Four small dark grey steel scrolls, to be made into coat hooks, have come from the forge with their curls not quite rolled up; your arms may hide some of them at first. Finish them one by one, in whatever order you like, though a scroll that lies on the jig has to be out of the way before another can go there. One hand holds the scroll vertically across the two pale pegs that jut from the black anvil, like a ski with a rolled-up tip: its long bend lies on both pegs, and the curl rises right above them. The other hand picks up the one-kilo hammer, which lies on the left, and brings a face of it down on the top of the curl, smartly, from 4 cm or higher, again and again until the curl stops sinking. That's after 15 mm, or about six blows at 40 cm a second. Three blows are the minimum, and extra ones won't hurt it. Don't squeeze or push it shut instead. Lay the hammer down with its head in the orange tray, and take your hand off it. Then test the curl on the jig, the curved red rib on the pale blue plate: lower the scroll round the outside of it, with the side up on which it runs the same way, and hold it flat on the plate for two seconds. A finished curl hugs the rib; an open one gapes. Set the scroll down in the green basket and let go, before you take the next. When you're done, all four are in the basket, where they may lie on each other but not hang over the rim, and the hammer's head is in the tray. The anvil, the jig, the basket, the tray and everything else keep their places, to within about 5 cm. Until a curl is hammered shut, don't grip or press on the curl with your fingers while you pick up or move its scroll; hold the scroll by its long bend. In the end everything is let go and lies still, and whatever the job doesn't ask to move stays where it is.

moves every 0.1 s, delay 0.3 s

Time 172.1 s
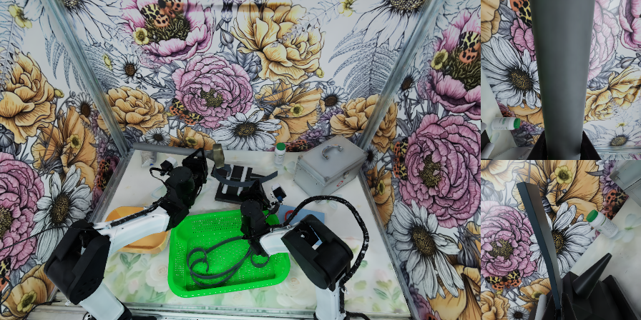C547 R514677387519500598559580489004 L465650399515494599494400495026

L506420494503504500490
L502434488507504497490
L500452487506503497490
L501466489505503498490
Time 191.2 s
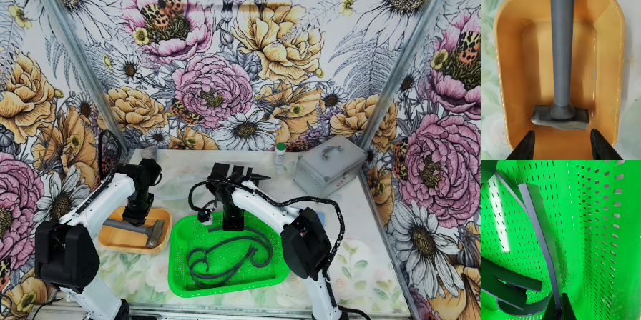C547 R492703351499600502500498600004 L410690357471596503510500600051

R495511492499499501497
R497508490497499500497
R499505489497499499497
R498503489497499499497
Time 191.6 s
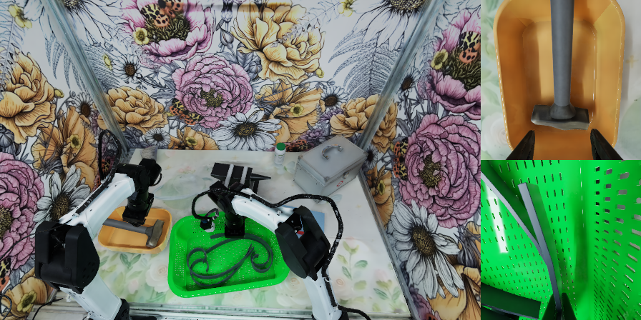C547 R493711350499600502500498600004 L410690357471596503510500600051

R498503489497499499497
R498503489497499499497
R498503489497499499497
R498503489497499499497
R498503490497499499497
R499503491497499499497
R499502493
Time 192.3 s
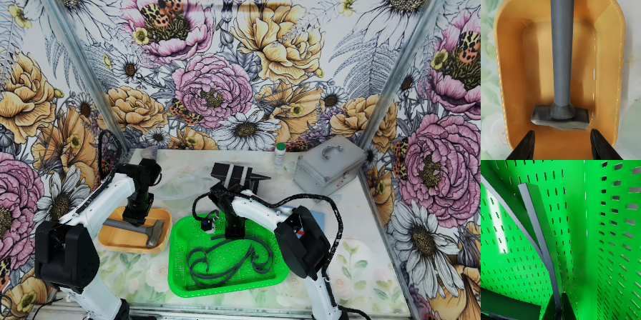C547 R493711350499600502500498600004 L410690357471596503510500600051

R500501496
hold
hold
hold
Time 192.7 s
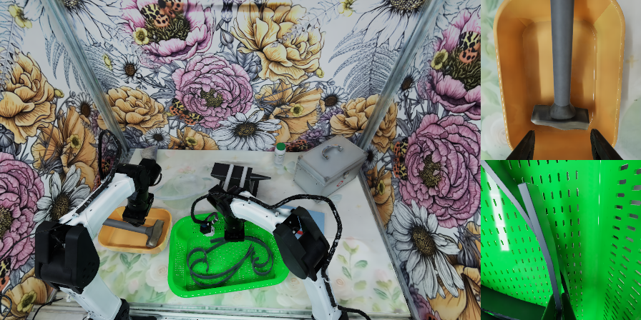C547 R492712348501600501498499600004 L410690357471596503510500600051

R500500499498501500521
R500500499498501500521
R500500500499501500516
R500497503
R499496505
R499496505
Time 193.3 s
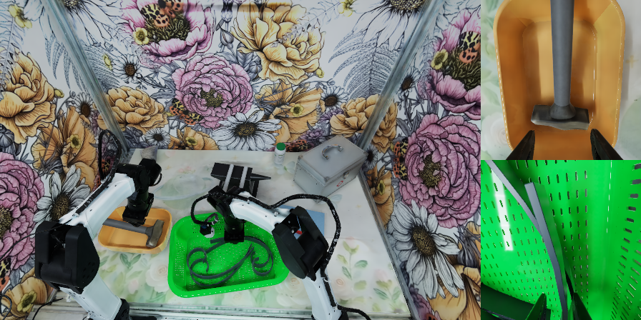C547 R493713346501600497499503600023 L410690357471596503510500600051

R500491504
R502487503502500499500
R502475502
R502464502
R502448502503500501513
R505437500504500501513
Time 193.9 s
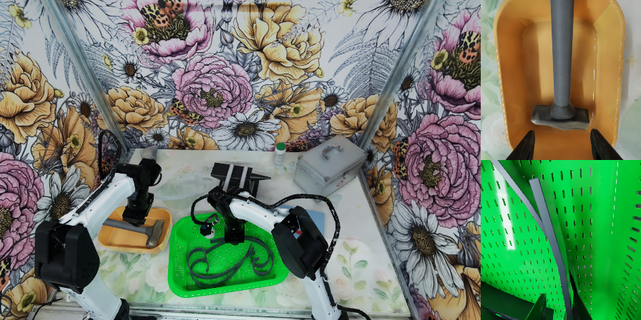C547 R493712346502600496499504600023 L410690357471596503510500600051

R505427500505500503519
R505423499506500504513
R504434501506500504511
R504447502506500504500
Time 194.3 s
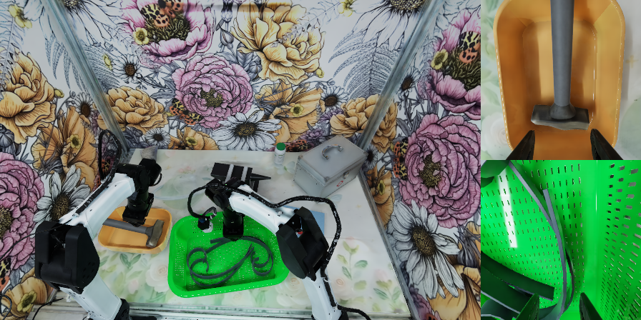C547 R492698347500600497499503600041 L410690357471596503510500600051

R506468500504500501500
R506481499
R506487500
R504488502503500501500
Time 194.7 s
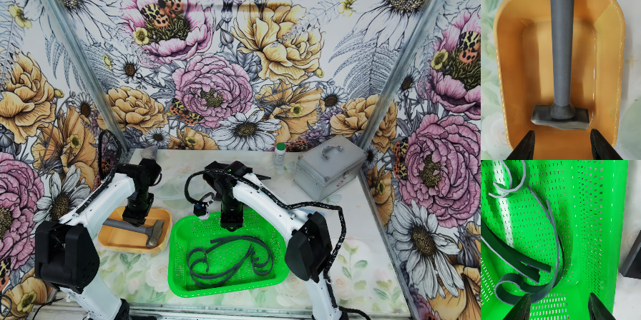C547 R490682348495600502499497600051 L410690357471596503510500600051

R502488504504500501500
R501488504504500502500
R501489504504500502500
R502492502503500501500
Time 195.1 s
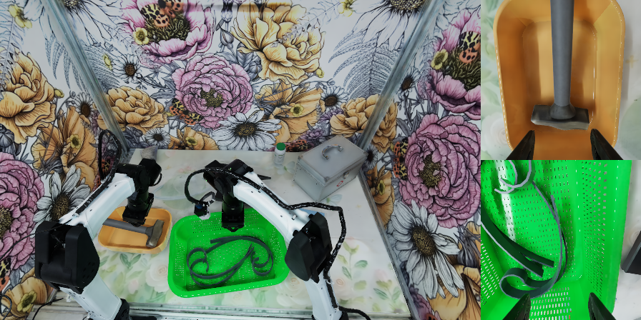C547 R491682347496600501499499600051 L410690357471596503510500600051

R501494501
R500496501
hold
hold
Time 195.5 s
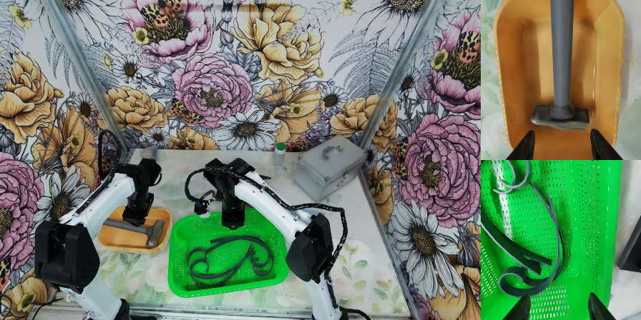C547 R492679348496600504499496600051 L410690357471596503510500600051

hold
hold
hold
hold
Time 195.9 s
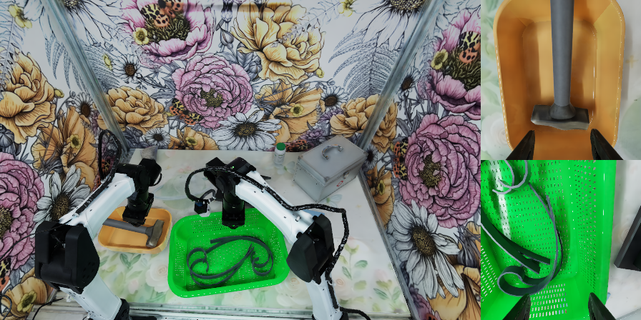C547 R492679348495600505499495600051 L410690357471596503510500600051

hold
hold
hold
hold
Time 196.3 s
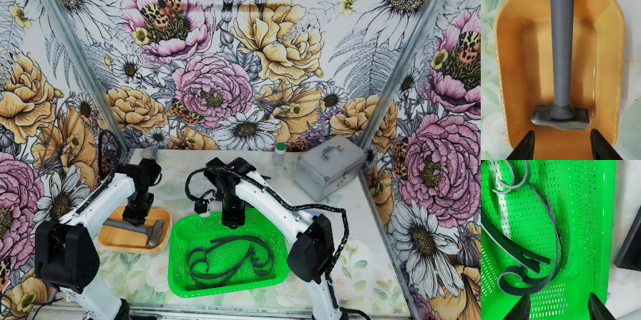C547 R492679348495600505499495600051 L410690357471596503510500600051

hold
hold
hold
hold
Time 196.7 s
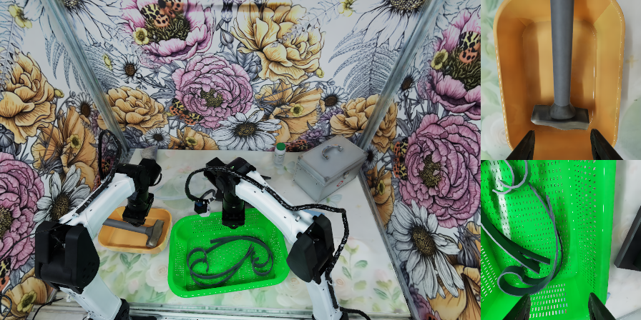C547 R492679348495600505499495600051 L410690357471596503510500600051

done
